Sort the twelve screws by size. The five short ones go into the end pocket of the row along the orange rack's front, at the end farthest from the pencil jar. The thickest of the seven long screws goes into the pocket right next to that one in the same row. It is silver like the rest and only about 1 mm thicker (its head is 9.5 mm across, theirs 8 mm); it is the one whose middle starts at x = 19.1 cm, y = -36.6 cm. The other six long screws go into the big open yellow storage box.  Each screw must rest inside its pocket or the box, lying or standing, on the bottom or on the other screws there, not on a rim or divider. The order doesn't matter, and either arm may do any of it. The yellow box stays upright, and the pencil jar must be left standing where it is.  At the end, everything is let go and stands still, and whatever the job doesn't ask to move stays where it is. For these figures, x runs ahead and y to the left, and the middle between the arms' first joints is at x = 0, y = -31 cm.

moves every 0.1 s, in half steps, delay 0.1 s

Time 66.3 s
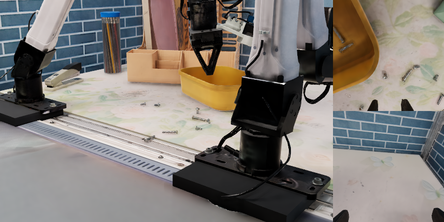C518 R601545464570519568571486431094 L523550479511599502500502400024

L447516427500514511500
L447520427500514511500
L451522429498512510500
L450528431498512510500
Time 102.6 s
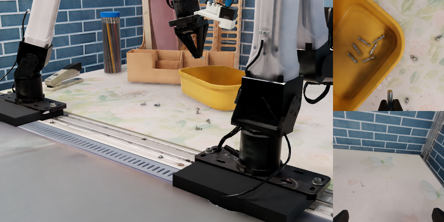C518 R601545464570519568571486431094 L519543498524597496456507410005

L497530594509494516496
L499530594509494516496
L499526594509494514496
L499524594509494514496
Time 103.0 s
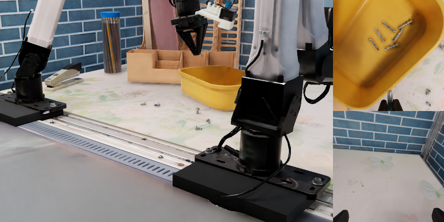C518 R601545464570519568571486431094 L519544512520598502460510409005

L497524594509494514496
L499526594509492514496
L495532593509492514496
L495534595507492516496
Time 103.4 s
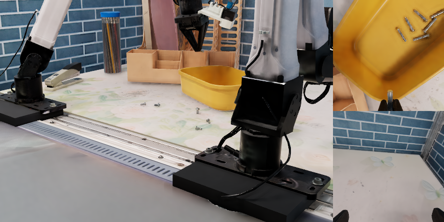C518 R601545464570519568571486431094 L521544526518598508463514408005

L494540592507492516496
L495544593507492514496
L492554590507492514496
L493558588507492514496
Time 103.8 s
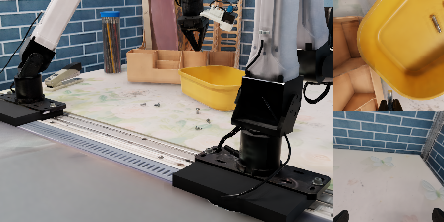C518 R601545464570519568571486431094 L521546540514598513467517407005

L495550562506494513496
L493554555504494510496
L493554549504496510496
L495556550503494508496
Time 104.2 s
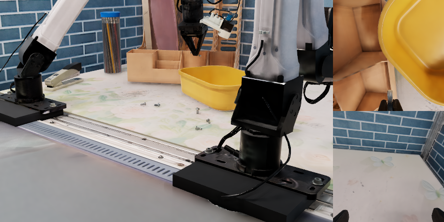C518 R601545464570519568571486431094 L521551549510598517468519407005

L498550544503494508496
L498550538502494505496
L498546532
L500546528
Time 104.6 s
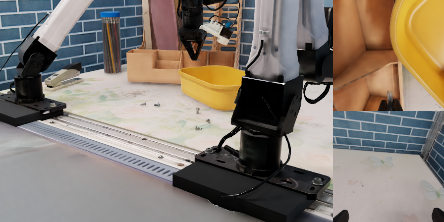C518 R601545464570519568571486431094 L521555554507598519469521407005

L495550528
L492556525499496508496
L489560523499496508496
L489558522499496508496
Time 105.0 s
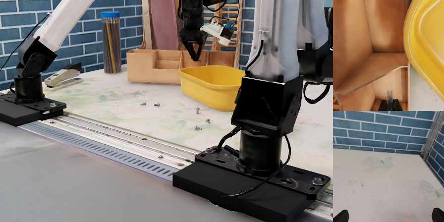C518 R601545464570519568571486431094 L521556556509597521470522407005

L489556522497496507496
L488552519497496507496
L488550515497496507496
L487544510497496507496
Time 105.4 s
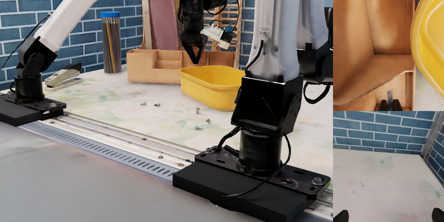C518 R601545464570519568571486431094 L522558558509597521470523407005

L487542510497496507496
L486542507497496507496
L486542507495496507496
L486538507495498507496
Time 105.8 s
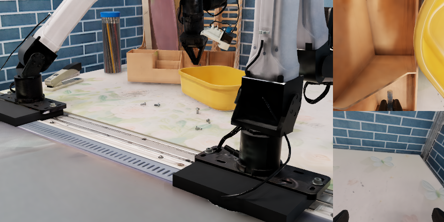C518 R601545464570519568571486431094 L521559558508597522470523407005

L491526505496498505496
L497510503
hold
L503494497
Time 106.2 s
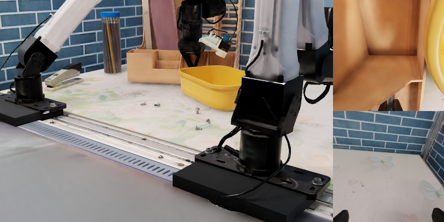C518 R601545464570519568571486431094 L520564559505598520471521407005

L503494497
L503496497
L503496497
L503496499
L503496499
L502496501
L502494501
L502496501
L502496501
L502496501
L502496501
L502496501
L502496501
L502496501
L500496500502500501514
L500496500502500501512
L501484498500500500509
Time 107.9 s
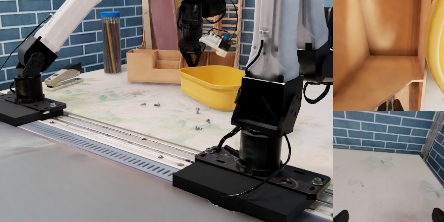C518 R601545464570519568571486431094 L520564559505598520471521407011

L501472496
L503452493
L501442486
L493440474
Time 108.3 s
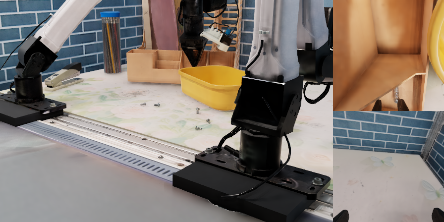C518 R601545464570519568571486431094 L521559560507597521471523407016

L485450462498500506500
L474464447494502509500
L471458439495502507500
L462460429494504504509
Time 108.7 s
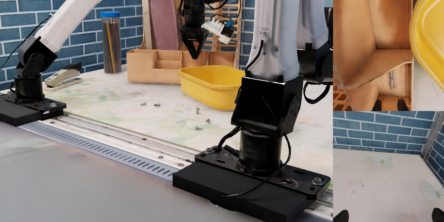C518 R601545464570519568571486431094 L521553556506598520469521407016

L455468420492506503509
L450486414490508504505
L457498414490508503500
L463506414489508500500
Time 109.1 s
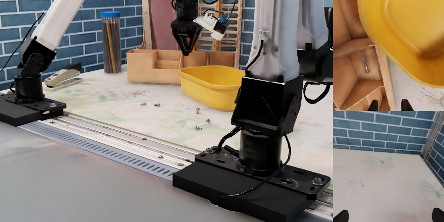C518 R601545464570519568571486431094 L513550545502599517464516408024

L467510416489508500500
L470510417488508497500
L471510415488508497500
L469514415488508497500
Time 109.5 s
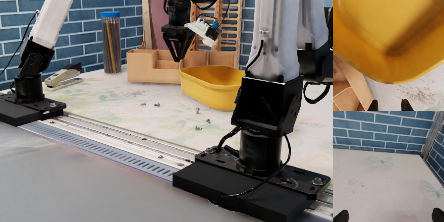C518 R601545464570519568571486431094 L507552533500599512458511410024

L472514414488508497500
L472518414488508497500
L472520414488508497500
L471524415488508497500
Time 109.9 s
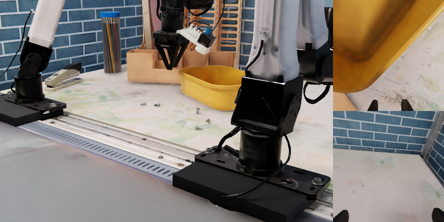C518 R601545464570519568571486431094 L502556520499600507452506413024

L470528417486508497500
L471532422489504496500
L474534429491500496500
L484524444493498495500
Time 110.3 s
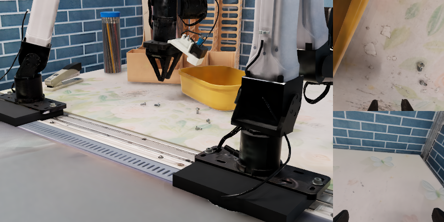C518 R601545464570519568571486431094 L497561509498600503447502416024

L487524456496496494500
L488522465498494495500
L485522468497494497500
L486518471497496497500
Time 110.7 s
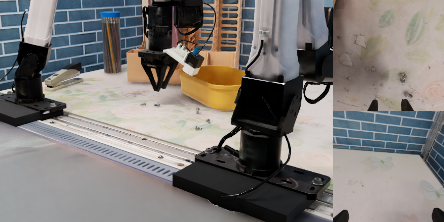C518 R601545464570519568571486431094 L495565503499600502446501416024

L488514476497496497500
L488510480
L491510484
L491514486
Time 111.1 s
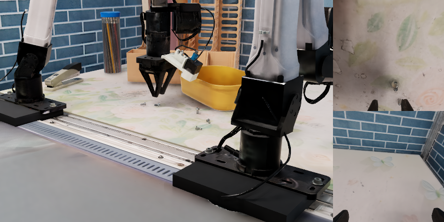C518 R601545464570519568571486431094 L494568500499600502447502415024

L490516487
L491516490
L491512490
L489510489
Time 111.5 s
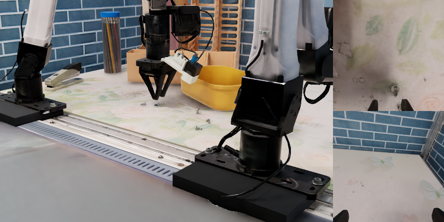C518 R601545464570519568571486431094 L495570500501600502447502415024

L487510489
L485508490
L485508490
L485508490
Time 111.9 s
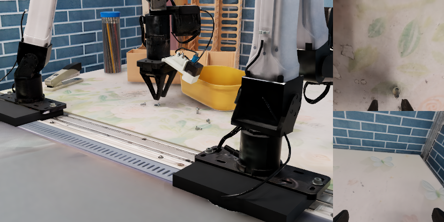C518 R601545464570519568571486431094 L495570500502600502447503415024

L487506490
L492502493
L498498495
hold
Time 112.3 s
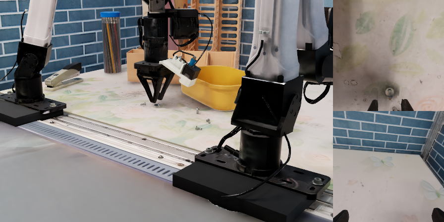C518 R601545464570519568571486431094 L493571499499600501448501415024

L502496501
L502496501
hold
hold
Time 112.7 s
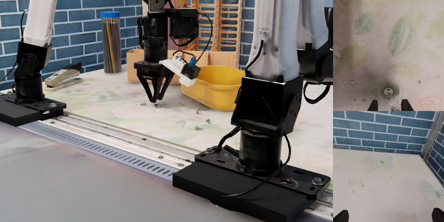C518 R601545464570519568571486431094 L493571499500600501448501415024

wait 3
L501506503
L501512503
L501518503
L499520502
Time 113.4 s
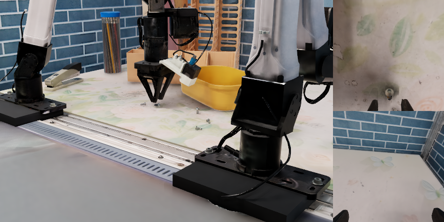C518 R601545464570519568571486431094 L493571499501600501448501415024

L499522502
L499522502
L497524501
L495522502
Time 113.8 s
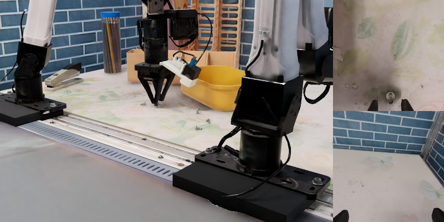C518 R601545464570519568571486431094 L494572499502600501448502415024

L495520502
L493520502
L493518502
L493520502500500506500
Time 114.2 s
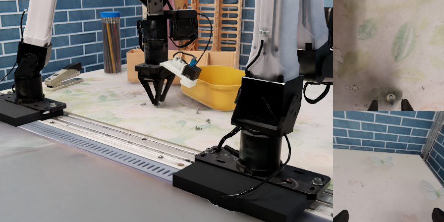C518 R601545464570519568571486431094 L494572499503600501448502415024

L493516502
L495512502
L497504501
hold
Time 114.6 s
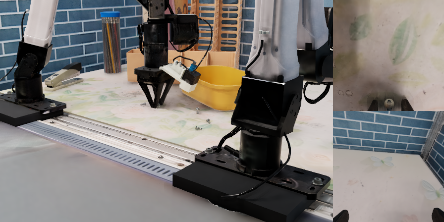C518 R601545464570519568571486431094 L493575499500600501448501415024

hold
hold
L500500500500500500476
L500500500500500500476
L500500500500500500491
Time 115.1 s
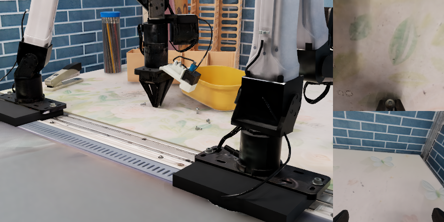C518 R601545464570519568571486431094 L493575499500600501448501415009

L500500500500500500492
L499488504500500500492
L500476506500500500492
L499460508
L502442512
L512416520
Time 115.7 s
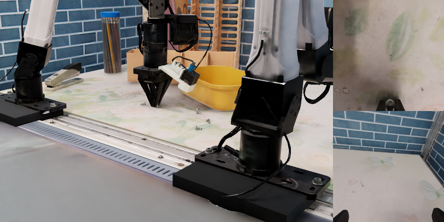C518 R601545464570519568571486431094 L492574499498600501448500415008

L517396528
L523388535
L523392539
L509424527
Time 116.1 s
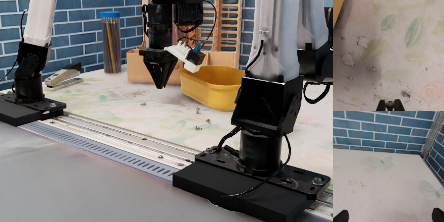C518 R601545464570519568571486431094 L497562503501600501449501414008

L493456512
L482482502500504506492
L486486499
L494486500
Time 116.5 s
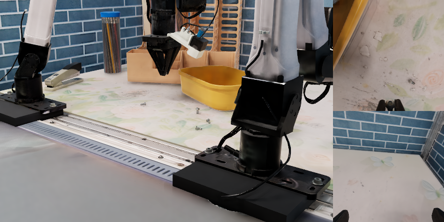C518 R601545464570519568571486431094 L498556506500600501449501414008

L497486501
L499486502
L504486501
L506486502
